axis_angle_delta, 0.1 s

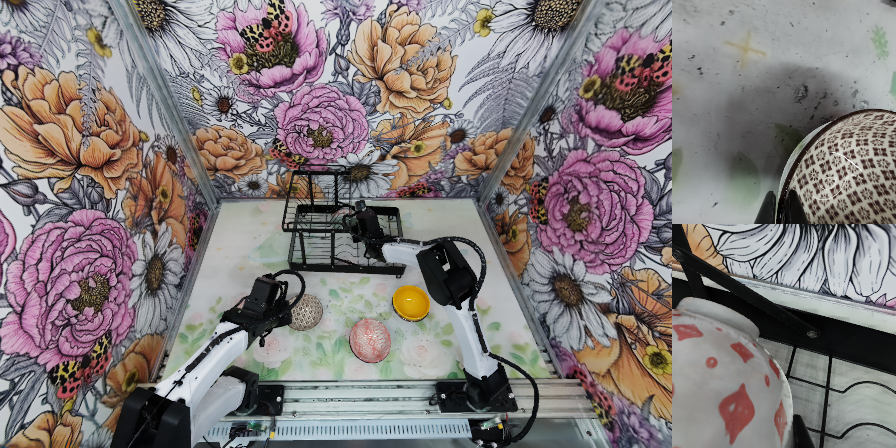R 565 -33 66, 86 14 -49, 20 -98 9, 6. L 218 220 63, 44 -23 -87, 8 -95 29, 5. Camera -129 70 892, 64 -1 -77, -1 -100 0

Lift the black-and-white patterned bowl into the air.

right position: -1.0 0.1 -0.8; rotation: -0.01 1.00 0.06 5.9; gripper: 0.0
left position: -0.3 0.3 0.9; rotation: 0.60 0.80 -0.05 1.1; gripper: 0.0
